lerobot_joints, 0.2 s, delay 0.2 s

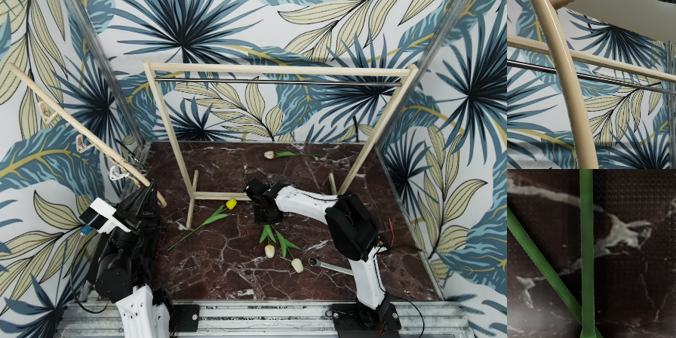R joints 45 122 88 -47 9 42, 320 -14 21, 19 0 -98, 4 -100 1, 15. L joints 28 30 21 66 45 -50, 194 268 436, 69 -44 58, -56 -83 4, 7. Camera -109 60 881, 62 -2 -79, -1 -100 2
{"right_j1.pos": 45.3, "right_j2.pos": 121.8, "right_j3.pos": 87.6, "right_j4.pos": -47.0, "right_j5.pos": 8.5, "right_j6.pos": 41.8, "right_grip.pos": 16, "left_j1.pos": 28.4, "left_j2.pos": 30.3, "left_j3.pos": 20.7, "left_j4.pos": 66.4, "left_j5.pos": 44.6, "left_j6.pos": -49.6, "left_grip.pos": 7}

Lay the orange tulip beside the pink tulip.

{"right_j1.pos": 47.6, "right_j2.pos": 118.9, "right_j3.pos": 84.0, "right_j4.pos": -47.5, "right_j5.pos": 7.9, "right_j6.pos": 45.8, "right_grip.pos": 0, "left_j1.pos": 28.4, "left_j2.pos": 30.3, "left_j3.pos": 20.7, "left_j4.pos": 66.4, "left_j5.pos": 44.6, "left_j6.pos": -49.6, "left_grip.pos": 0}
